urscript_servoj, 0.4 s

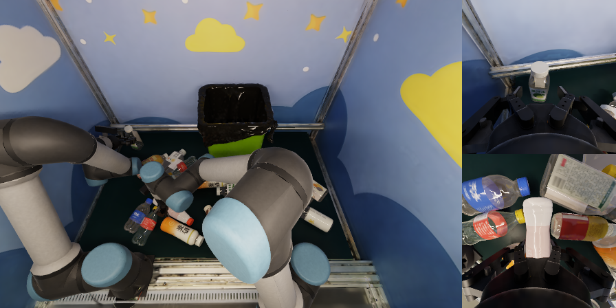R joints -130 -69 112 -133 -90 -7, 246 192 48, 0 0 -100, 83 -55 0, 48. L joints -169 -60 124 -207 -107 12, 609 479 116, 80 -15 -58, -18 -98 0, 80. Camera -130 -64 880, 64 -1 -77, 0 -100 1
servoj([-2.2705, -1.2036, 1.9554, -2.3197, -1.5698, -0.1158]) # right
rq_move(111) # right
servoj([-2.9556, -1.0523, 2.1701, -3.6119, -1.8682, 0.2132]) # left
rq_move(16) # left

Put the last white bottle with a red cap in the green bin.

servoj([-2.2707, -1.2569, 1.9240, -2.2398, -1.5698, -0.1160]) # right
rq_move(229) # right
